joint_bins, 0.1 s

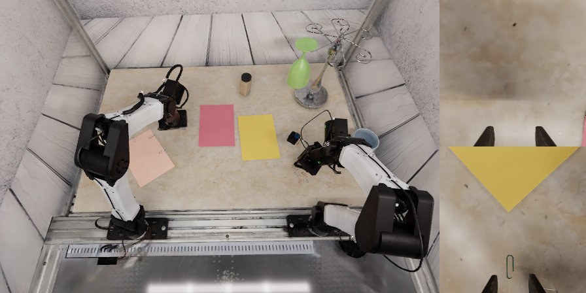R joints -7 69 34 -43 -22 -54, 219 -269 50, 26 33 -91, 76 -64 -2, 28. L joints -19 107 72 -37 -6 -21, 392 190 49, 32 1 -95, 5 -100 1, 34. Camera -122 9 825, 47 1 -88, -1 -100 -2

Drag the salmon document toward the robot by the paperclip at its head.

128 128 128 128 128 128 78 134 124 123 129 128 126 90
